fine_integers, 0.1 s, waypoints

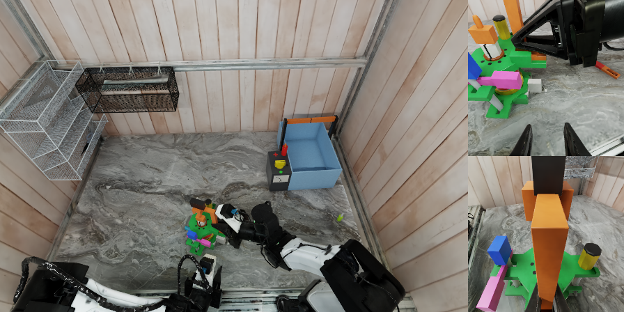R 230 -25 144, 35 90 -27, 93 -37 -1, 12. L 103 -19 114, 86 -30 -42, -33 -94 0, 32. Camera -115 -96 903, 63 1 -78, -2 -100 -3
23015,-2497,14377,-17131,-11584,-12931,1189,10301,-1884,11356,24720,-4154,15760,3174

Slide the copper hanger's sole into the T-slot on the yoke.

23174,-2176,14564,-17125,-11555,-13056,0,10328,-1890,11437,24834,-4042,15687,3232
